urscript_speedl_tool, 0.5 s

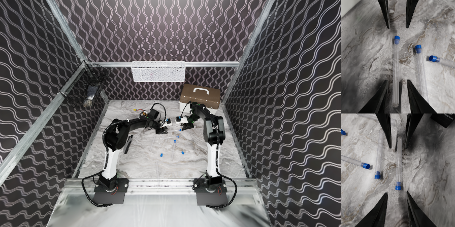R 98 840 539, -55 83 -9, -14 1 99, 37. L -33 861 522, 68 73 6, 13 -3 -99, 38. Camera 891, 0 78 63, 100 0 0

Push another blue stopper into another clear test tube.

speedl(in_tool([-0.001, -0.001, 0.001, 0.00, 0.00, 0.00]), a=5) # right
rq_move(151) # right
speedl(in_tool([0.002, -0.002, -0.001, 0.00, 0.00, 0.00]), a=5) # left
rq_move(151) # left
